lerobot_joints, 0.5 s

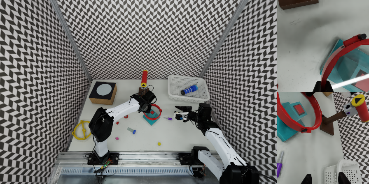R joints -2 52 29 -11 -42 -84, 280 -200 171, 64 64 -42, 61 -9 79, 37. L joints -46 105 83 -47 -11 -26, 321 22 112, 38 -13 -92, -31 -95 1, 7. Camera -118 68 881, 62 0 -79, 0 -100 0
{"right_j1.pos": -2.1, "right_j2.pos": 52.3, "right_j3.pos": 29.4, "right_j4.pos": -10.7, "right_j5.pos": -42.1, "right_j6.pos": -84.5, "right_grip.pos": 40, "left_j1.pos": -45.9, "left_j2.pos": 104.6, "left_j3.pos": 83.4, "left_j4.pos": -46.7, "left_j5.pos": -11.4, "left_j6.pos": -25.9, "left_grip.pos": 8}

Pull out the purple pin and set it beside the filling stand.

{"right_j1.pos": -2.1, "right_j2.pos": 52.3, "right_j3.pos": 29.4, "right_j4.pos": -10.7, "right_j5.pos": -42.1, "right_j6.pos": -84.5, "right_grip.pos": 41, "left_j1.pos": -45.9, "left_j2.pos": 105.1, "left_j3.pos": 83.4, "left_j4.pos": -46.5, "left_j5.pos": -11.4, "left_j6.pos": -25.9, "left_grip.pos": 0}
